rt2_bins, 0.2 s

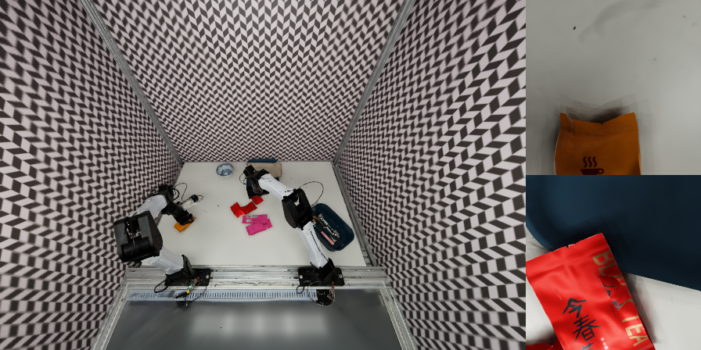R 421 -10 61, 24 6 -97, 28 -96 1, 71. L 281 376 58, 14 -15 -98, -68 -73 1, 78. Camera -112 -53 899, 63 1 -78, 0 -100 -1

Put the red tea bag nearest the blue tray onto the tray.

0 127 129 127 128 128 129 55 128 128 128 128 128 128 38
